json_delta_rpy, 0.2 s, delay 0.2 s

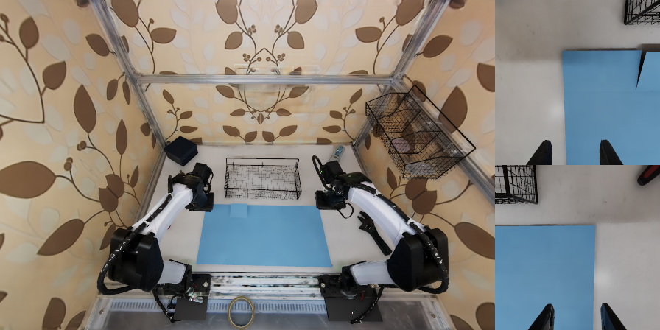R 267 -242 131, 21 1 -98, -2 -100 -1, 36. L 261 244 124, 20 0 -98, -2 -100 -1, 36. Camera -134 60 880, 63 1 -77, 1 -100 0

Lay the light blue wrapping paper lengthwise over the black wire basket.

{"right": {"position": {"x": -9.9, "y": -3.2, "z": -2.0}, "rotation": {"roll": 0.0, "pitch": 1.3, "yaw": 0.1}, "grip": 0.39}, "left": {"position": {"x": -9.0, "y": 4.5, "z": -2.3}, "rotation": {"roll": 0.3, "pitch": 1.6, "yaw": -0.1}}}
